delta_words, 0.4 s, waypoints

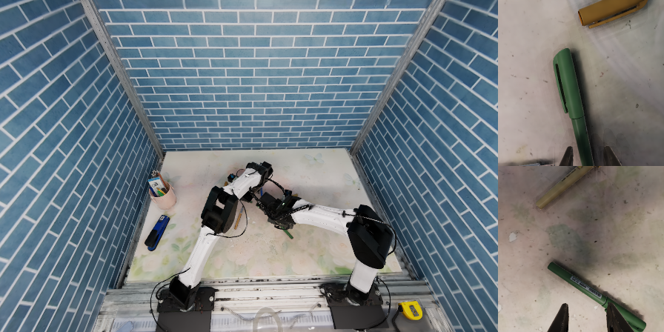R 145 834 396, 13 91 39, 95 0 -32, 28. L -24 875 531, -35 92 16, 48 4 87, 24. Camera 906, 0 77 64, 100 0 0

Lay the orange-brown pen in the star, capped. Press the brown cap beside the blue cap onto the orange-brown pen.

R left 111 down 5 near 12 tipaway 0 close 1 L left 33 up 41 away 43 tipaway 1 cw 35 tipright 3 open 1
